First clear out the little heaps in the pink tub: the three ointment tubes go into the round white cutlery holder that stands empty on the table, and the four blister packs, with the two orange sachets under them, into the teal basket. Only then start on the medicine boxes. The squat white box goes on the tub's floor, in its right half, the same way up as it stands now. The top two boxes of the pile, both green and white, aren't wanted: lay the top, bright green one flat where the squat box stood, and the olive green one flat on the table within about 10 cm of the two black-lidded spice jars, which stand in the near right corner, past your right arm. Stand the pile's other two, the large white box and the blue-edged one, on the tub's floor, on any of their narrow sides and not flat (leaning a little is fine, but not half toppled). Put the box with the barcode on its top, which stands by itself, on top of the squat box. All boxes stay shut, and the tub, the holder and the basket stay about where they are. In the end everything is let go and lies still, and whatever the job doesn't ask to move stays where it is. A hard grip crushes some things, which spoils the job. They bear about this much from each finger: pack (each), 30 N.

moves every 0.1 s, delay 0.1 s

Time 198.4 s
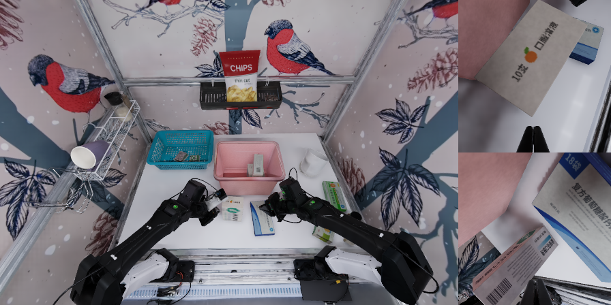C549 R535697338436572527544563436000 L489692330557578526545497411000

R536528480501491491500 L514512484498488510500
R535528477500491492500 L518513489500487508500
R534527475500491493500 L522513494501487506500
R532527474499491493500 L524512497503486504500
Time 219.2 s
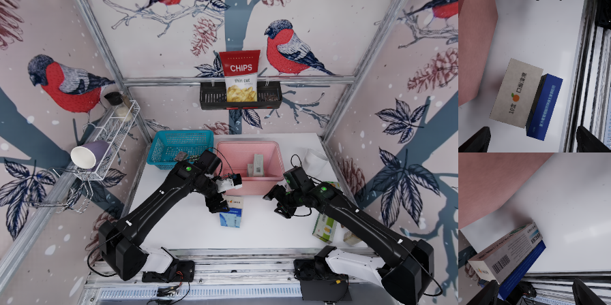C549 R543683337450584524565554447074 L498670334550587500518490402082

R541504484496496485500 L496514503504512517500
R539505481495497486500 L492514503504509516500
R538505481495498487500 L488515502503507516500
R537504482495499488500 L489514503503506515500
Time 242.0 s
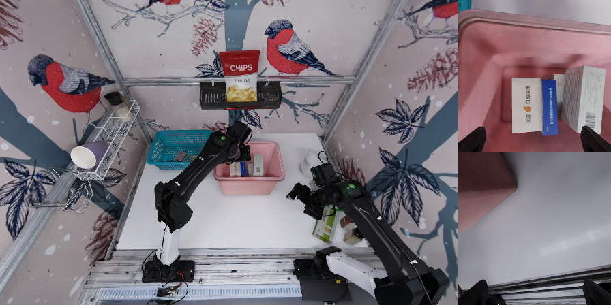C549 R567679334468591526576541449086 L506663384513586550599484501087

L499498500
L499498500
L499498500
L500498500
L500498499
L500498500
L500498499
L500498500
L500498500
L500498500
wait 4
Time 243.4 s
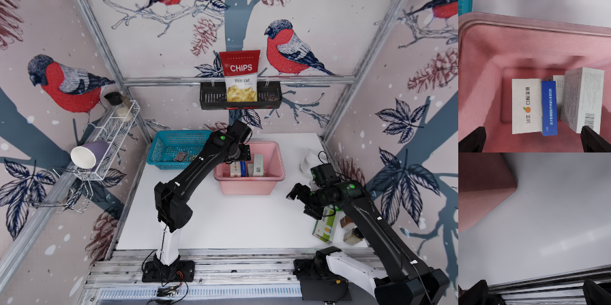C549 R567679334468591526576541449086 L506663384513585551599484501087

hold
hold
hold
hold
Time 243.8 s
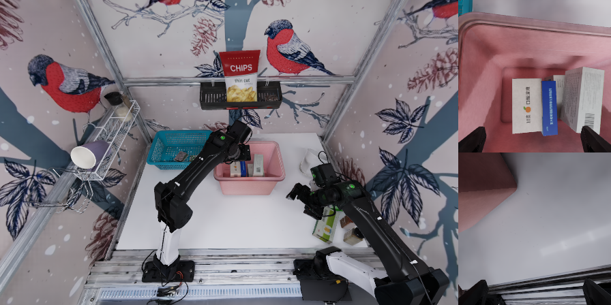C549 R567679334468591526576541449086 L506663384513585550599484501087

hold
hold
hold
hold
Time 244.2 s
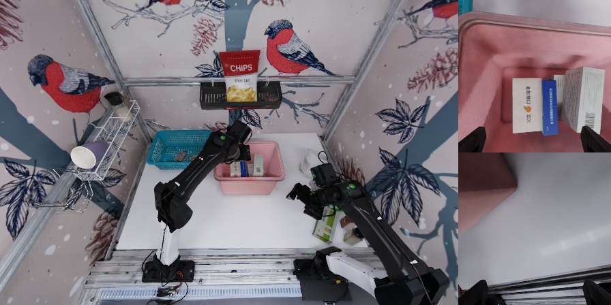C549 R567679334468591526576541449086 L506663384513585550599484501087

hold
hold
hold
hold
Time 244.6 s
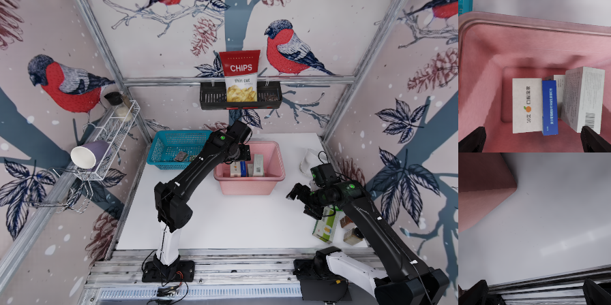C549 R567679334468591526576541449086 L506663384513585550599484501087

done
